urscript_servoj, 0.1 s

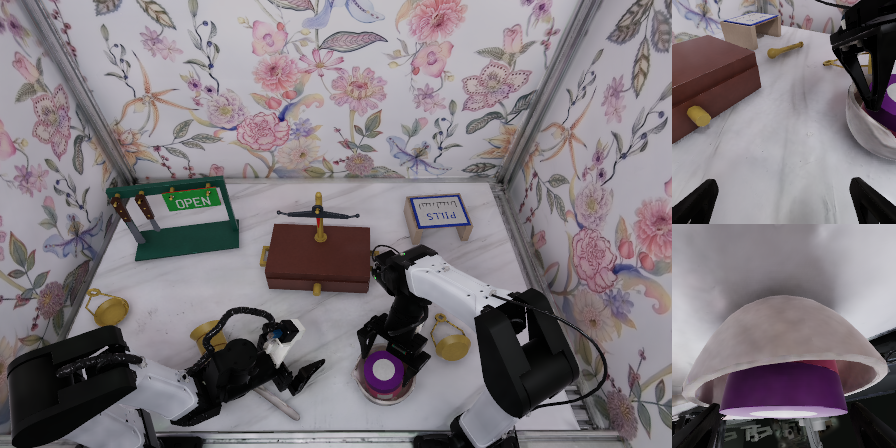R joints 27 92 59 -76 -24 63, 144 -153 79, -44 24 -86, -62 -77 10, 91. L joints -60 89 12 56 -5 -3, 194 7 68, 56 -76 -35, -80 -59 0, 93. Camera -144 -53 865, 64 0 -77, -1 -100 0
servoj([0.4692, 1.6026, 1.0340, -1.3214, -0.4213, 1.1007]) # right
rq_move(9) # right
servoj([-1.0395, 1.5465, 0.2101, 0.9799, -0.0848, -0.0463]) # left
rq_move(3) # left

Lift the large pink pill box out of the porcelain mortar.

servoj([0.4716, 1.6071, 1.0262, -1.3079, -0.4222, 1.1035]) # right
rq_move(27) # right
rq_move(1) # left
